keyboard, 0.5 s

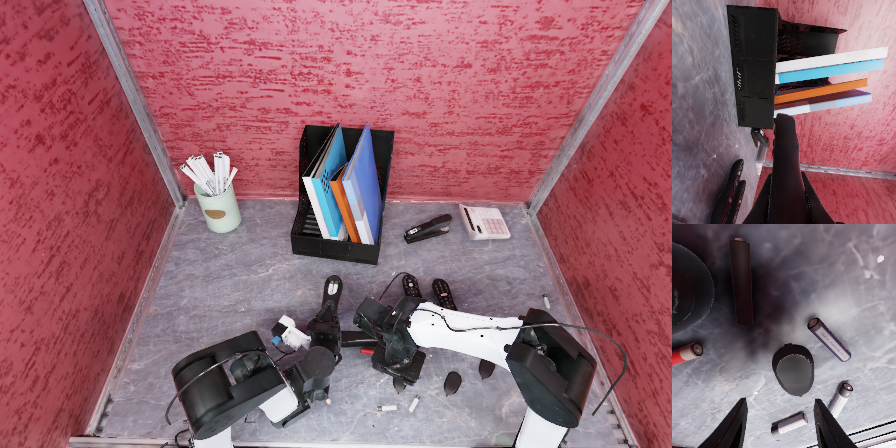R 149 872 290, 5 100 -8, 89 -8 -46, 50. L -2 778 405, 16 7 98, -6 -99 8, 20. Camera 910, 1 76 65, 100 -1 0

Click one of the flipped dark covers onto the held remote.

R> f1 L> r1 x20
